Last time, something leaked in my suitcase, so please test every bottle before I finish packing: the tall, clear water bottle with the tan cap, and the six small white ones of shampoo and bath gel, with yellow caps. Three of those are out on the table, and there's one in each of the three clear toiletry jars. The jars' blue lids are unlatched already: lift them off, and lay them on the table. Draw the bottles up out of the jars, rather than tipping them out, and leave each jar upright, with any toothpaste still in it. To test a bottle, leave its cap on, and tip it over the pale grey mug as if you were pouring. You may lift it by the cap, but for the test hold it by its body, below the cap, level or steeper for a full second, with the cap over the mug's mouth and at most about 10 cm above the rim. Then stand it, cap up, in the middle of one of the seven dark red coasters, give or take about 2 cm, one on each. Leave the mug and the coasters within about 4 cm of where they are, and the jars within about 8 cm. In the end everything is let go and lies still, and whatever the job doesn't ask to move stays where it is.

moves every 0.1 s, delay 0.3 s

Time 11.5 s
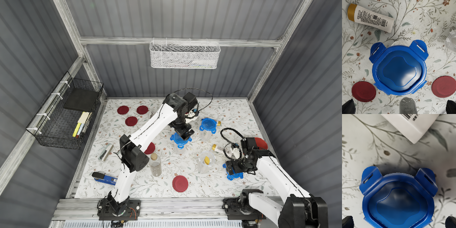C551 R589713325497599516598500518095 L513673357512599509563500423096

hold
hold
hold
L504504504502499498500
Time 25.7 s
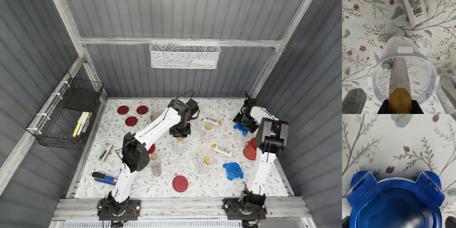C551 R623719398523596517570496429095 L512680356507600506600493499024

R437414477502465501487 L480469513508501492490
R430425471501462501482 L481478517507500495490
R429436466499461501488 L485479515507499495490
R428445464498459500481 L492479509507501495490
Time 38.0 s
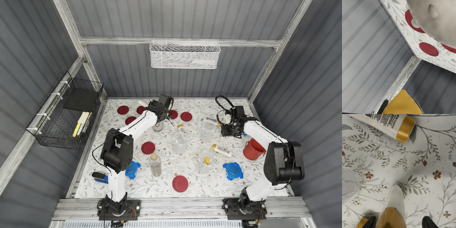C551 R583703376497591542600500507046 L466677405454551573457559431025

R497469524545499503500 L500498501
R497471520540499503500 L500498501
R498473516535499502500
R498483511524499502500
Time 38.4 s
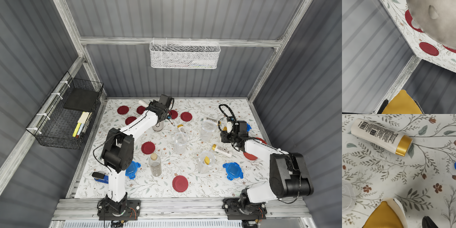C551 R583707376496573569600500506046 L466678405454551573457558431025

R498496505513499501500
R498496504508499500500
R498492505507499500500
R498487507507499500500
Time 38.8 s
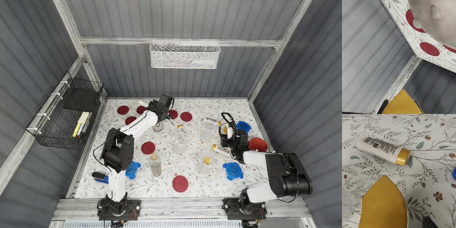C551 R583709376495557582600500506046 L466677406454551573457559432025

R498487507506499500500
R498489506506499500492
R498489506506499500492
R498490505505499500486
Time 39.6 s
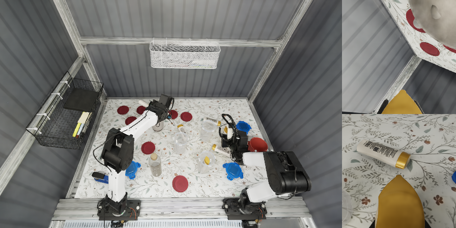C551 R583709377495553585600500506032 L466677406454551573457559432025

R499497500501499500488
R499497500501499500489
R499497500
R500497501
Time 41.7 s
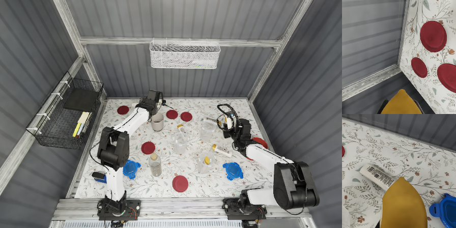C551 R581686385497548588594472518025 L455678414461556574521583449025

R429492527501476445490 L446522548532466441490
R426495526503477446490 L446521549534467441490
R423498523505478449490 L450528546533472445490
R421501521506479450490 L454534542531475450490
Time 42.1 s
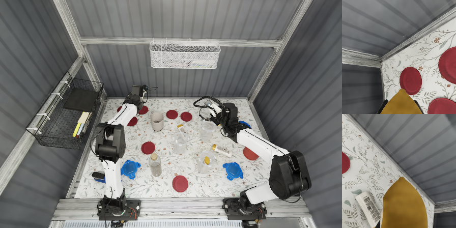C551 R560670397493541591562431537025 L435683427463556574577564490025

R421507519507481451490 L467543530522483463490
R420510517507482452490 L479547521515489473490
R419515513507484453490 L492542512508495485490
R418517510508485454490 L498536506504499493490
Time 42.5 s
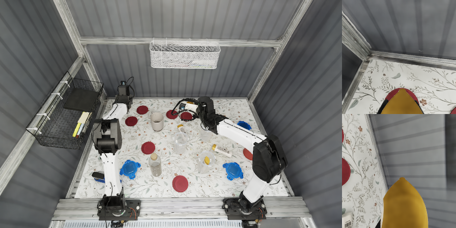C551 R532667405487539591513409540025 L417692440464553577593516532025

R424520505508487459490 L498530501501499498490
R429523501507489463490 L495528497499498501490
R449523498504493472490 L494526495497498501508
R464520497502496481490 L493525494497497502500
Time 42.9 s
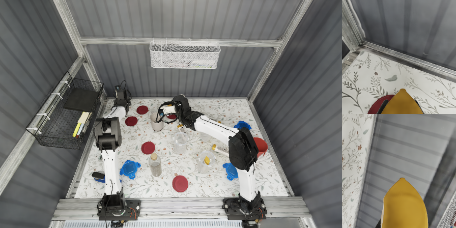C551 R504669409483534592468410528025 L413702443466552579591498540025

R484517498500499488490 L494524494496498501514
R495512500500501492490 L495523494496498501506
R499511501499502494490 L495524494496499501517
R499512500499502495490 L496524494496499501512
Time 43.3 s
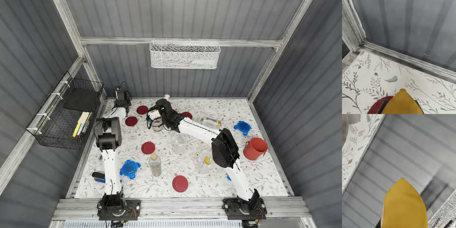C551 R485672409479533592446418517025 L412702444465550579591498541027

R499512500499502496490 L498521490496499501510
R499513500499502496490 L500516486496499501500
R498512500498502497490 L508503475496500500505
R498510499498501497490 L515483467498501500500
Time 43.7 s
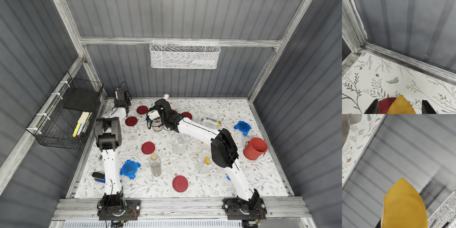C551 R485672409480532593443419516025 L412703443464550579591498542046

R498505498 L525459454500505500500
R498501498 L531436449503508500500
R499498499 L539430441503512500500
R500498500 L544438434501516499500
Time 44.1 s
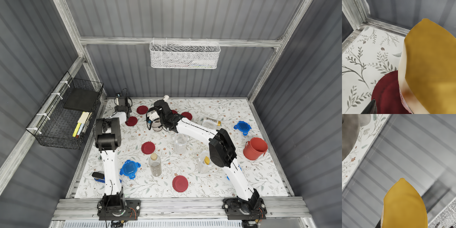C551 R485675410483534592441422518025 L413712433464558573590502543050

L545457424496518499500
L545471419492520499500
L545477417491521499500
L545478415491522499500
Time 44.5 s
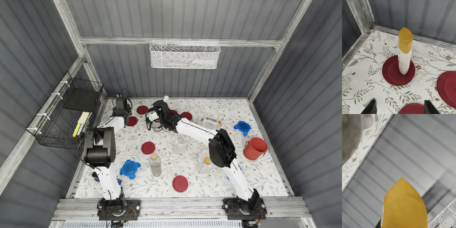C551 R485675409483535592440422518025 L422692414471555578594500535050

L543479420492522499500
L540480426493521499500
L530486445495517500500
L523493461496513500500
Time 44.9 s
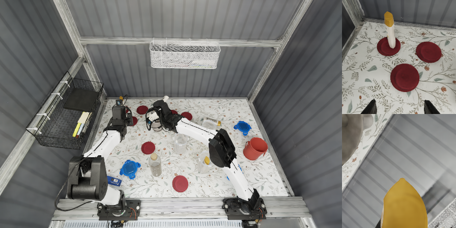C551 R485675409483535592440422518025 L433680388484557580598500519050

L515503477495509500500
L511510485494506500500
L508511489495505500500
L507508491496505500500
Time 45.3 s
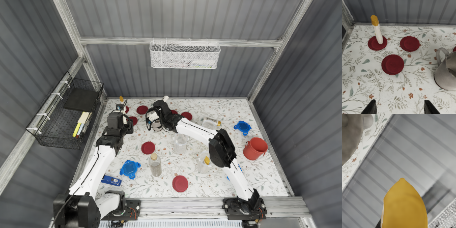C551 R485675409483535592440422518025 L441671374495555583600499506050

L507506492497504500500
L507505492498504500500
L505504493498504501500
L504502495
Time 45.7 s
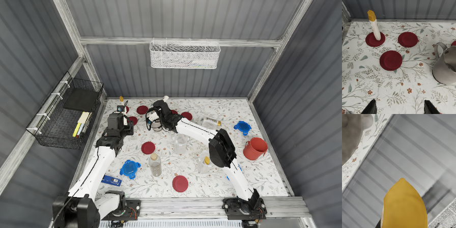C551 R485675409483535592440422518025 L441672372497558582600499505050

L502499498
hold
hold
L500498501
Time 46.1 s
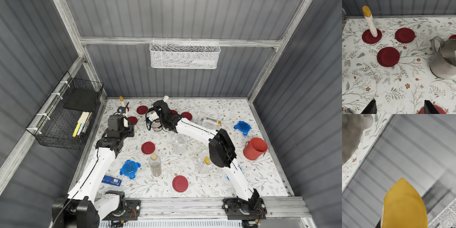C551 R485675409483535592440422518025 L443674370499559580600500502050

L500498501
L500498501
L500498501
L500498501
L499498501
L499498501
L499498501
L499498501
L499498501
L499498501
L499498501
L500498501
L500498501
R497501500496500511490 L500498501
R495503500492501522490 L500498501
R497505503485504539490 L499498501
R501507506479507551490 L500498501
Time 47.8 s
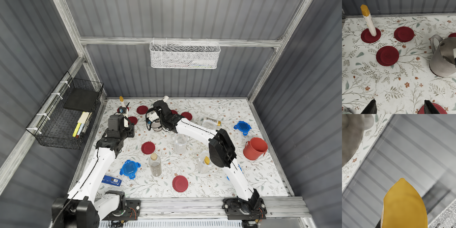C551 R485676409483535592441421519025 L443674370499560580600500501050

R510509513473512560490 L500498501
R516507516468515565490
R518505517466518568490
R517505516464520568490
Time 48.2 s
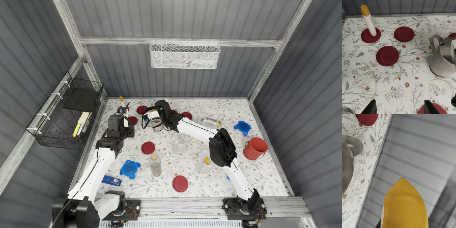C551 R483679410474539588472409532025 L443674370499560580600500501050

R515507515463521566490
R513509515463521565490
R512521515465520560490
R511533516466519555490
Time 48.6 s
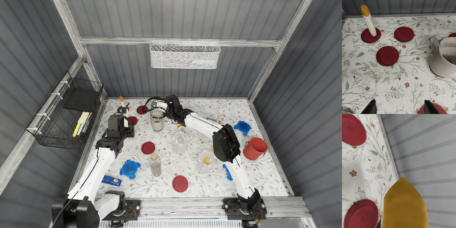C551 R492684418465546582536426557025 L443674370499560580600500501050

R508546513473514541490
R504555510479510529490
R500557504486505515490
R499552501492502506490
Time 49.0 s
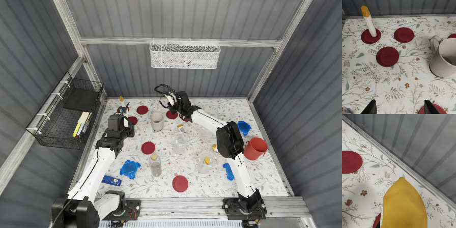C551 R499687424456548576578479558025 L443673370499560580600500501050

R497537500496500502490
R499525502499501500490
R499516503500501500507
R501513503
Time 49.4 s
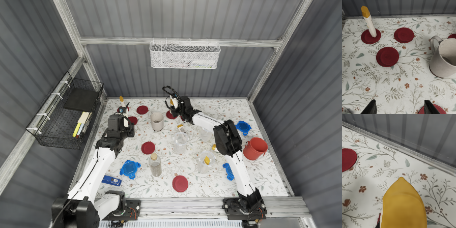C551 R502702426455552573585500553025 L443673370499559580600500501050

R500515501499501499514
R500516500499501499506
R500516500498501498517
R501518499498501498512
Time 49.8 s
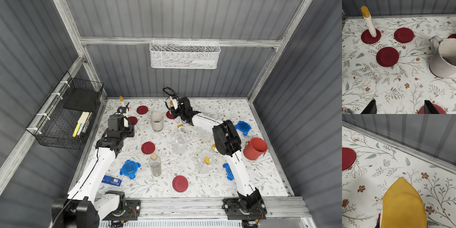C551 R501703427455550573585500552027 L443673370499559580600500501050

R503514495497500498510
R506508491
R511492480
R516472472500500501500
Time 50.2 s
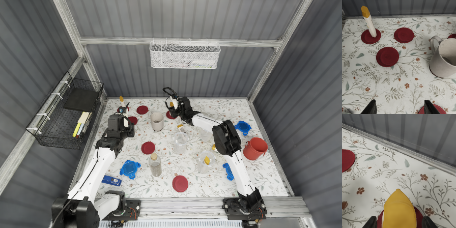C551 R502704427455550574586500552046 L443673370499559580600500501050

R518440461502500505506
R515408458507500510506
R510394450511498513508
R506398441511496514505
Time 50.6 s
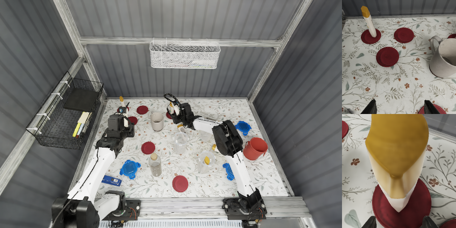C551 R507713418458559569586501552048 L443673370499559580600500501050

R501419428510493513510
R500436421509491512508
R497451415509488512511
R495455413510486512507
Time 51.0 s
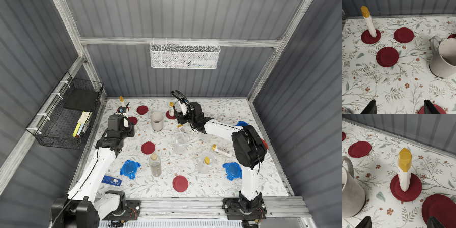C551 R512688402453550573585505552059 L443673370499559580600500501050

R490458412512484514511
R486459411513482515508
R481463411514480516511
R479465412515478517507
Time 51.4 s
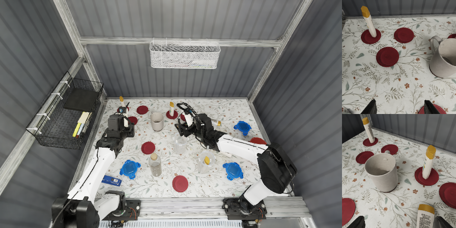C551 R513677374441541570578508562072 L443673370499559580600500501050

R478470413516477518511
R478475414516476519508
R482486424516478519507
R486494433517481518500
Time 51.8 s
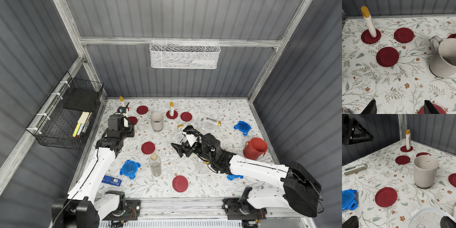C551 R507672344423526558561509578086 L443673370499559580600500501050

R492506457515488514500
R494515474513492510500
R499519491508497503500
R500521498505499498500
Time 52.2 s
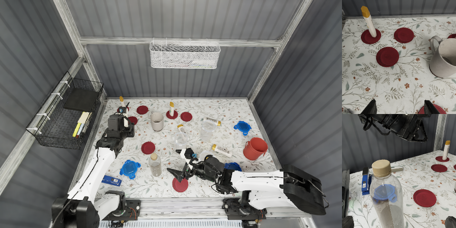C551 R501677318408511538539507592094 L443673370499559580600500501050

R500505499504500500500
R499498499504500501500
R500494499503500502500
R500493498503499502500
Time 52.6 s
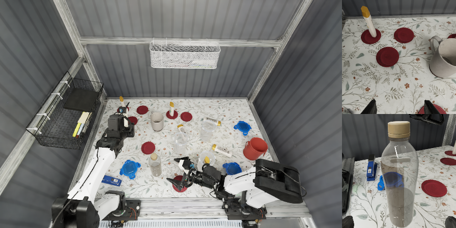C551 R500689315407513535536503593094 L443673370499559580600500501050

R500495498
R500497498
R500497498
R500498498
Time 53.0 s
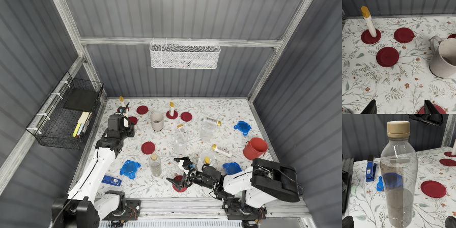C551 R500689315407511536536502593094 L443673370499559580600500501050

R499498498
R499498498
R499498499
R500498500
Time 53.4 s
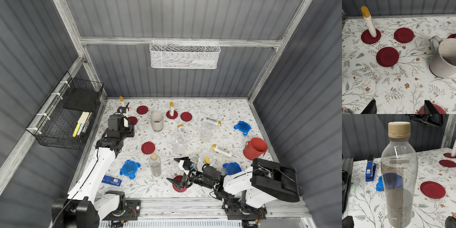C551 R500689315407511536536500593094 L443673370499559580600500501050

R500498500
R500498500
R500498501
R500498501
R500498500
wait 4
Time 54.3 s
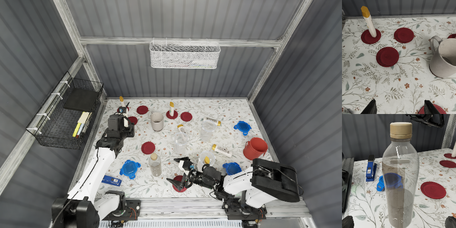C551 R500689315407511535536500593094 L443673370499559580600500501050

hold
R496505502499500497500
R493511503498500494500
R482515507497500492500
R472519511496501490500
R465521514496501490500
R464523514496501490500
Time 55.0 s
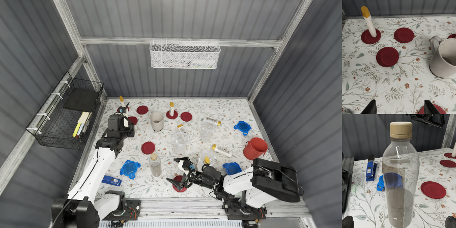C551 R500689315407512535536500593094 L443673370499559580600500501050

R467519513497500492500
R469516511498500494500
R473514510498500495500
R476514510499500496500
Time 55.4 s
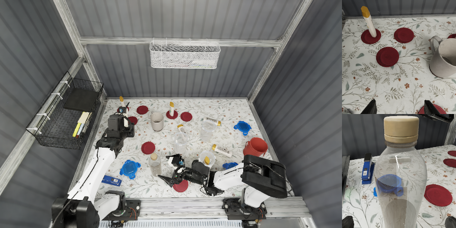C551 R489690319408517535536500593094 L443673370499559580600500501050

R481514507499501496500
R486513506499501496500
R491512504499500496491
R494511502499500496491
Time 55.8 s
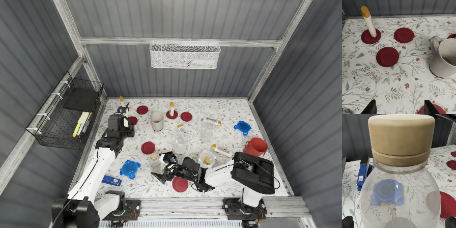C551 R481691322408517535536500593094 L443673370499559580600500501050

R496512501499500496484
R497512502499501496489
R497512502499501496484
R497512502499500496489
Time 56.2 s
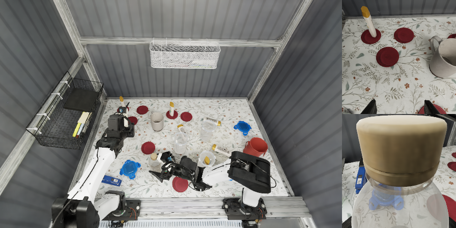C551 R479691323408517535536500593084 L443673370499559580600500501050

R497510501499500497485
R498506500499500498490
R499502500500500499483
R500502500499500499486
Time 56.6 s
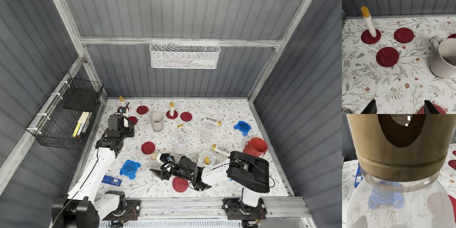C551 R478693323408519535536500593063 L443673370499559580600500501050

R500502500500500499486
R500501500500500499488
R501500500500500497489
R502498502501501495489
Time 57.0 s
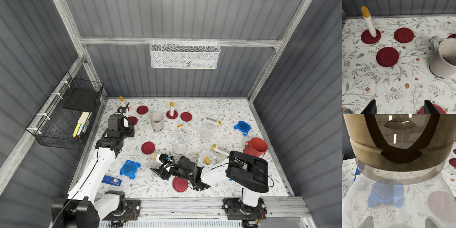C551 R478693323408520535536500593052 L443673370499559580600500501050

R500484512507503494490
R499471523513506493490
R499457546522512491490
R498442565530518490490
